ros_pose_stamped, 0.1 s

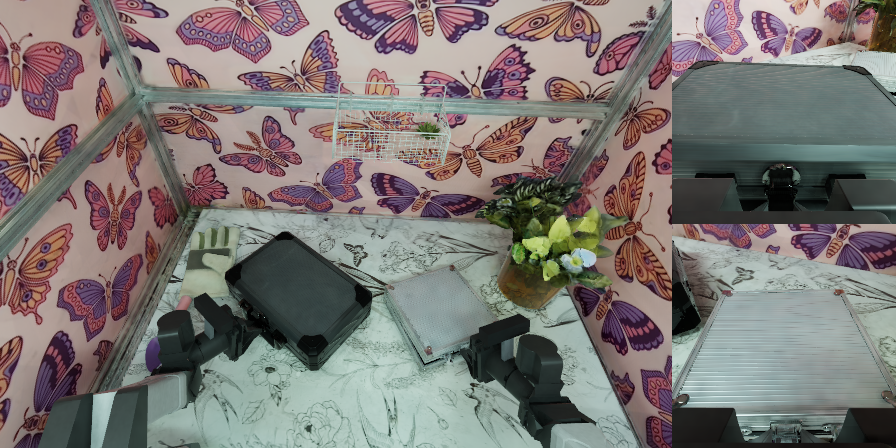R 274 -242 62, 81 33 -48, 38 -93 0, 22. L 301 247 59, 74 -61 -29, -63 -77 2, 20. Camera -82 47 822, 69 3 -72, 5 -100 2
right_pose: {position: {x: 0.2739, y: -0.2416, z: 0.0625}, orientation: {x: -0.845, y: -0.166, z: -0.499, w: 0.096}}
right_gripper: {position: 0.0218}
left_pose: {position: {x: 0.3010, y: 0.2467, z: 0.0590}, orientation: {x: 0.757, y: -0.265, z: 0.560, w: 0.207}}
left_gripper: {position: 0.0198}

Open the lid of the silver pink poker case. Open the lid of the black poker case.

right_pose: {position: {x: 0.2750, y: -0.2433, z: 0.0737}, orientation: {x: -0.847, y: -0.157, z: -0.500, w: 0.095}}
right_gripper: {position: 0.0000}
left_pose: {position: {x: 0.2732, y: 0.2551, z: 0.0615}, orientation: {x: 0.805, y: -0.263, z: 0.502, w: 0.178}}
left_gripper: {position: 0.0000}
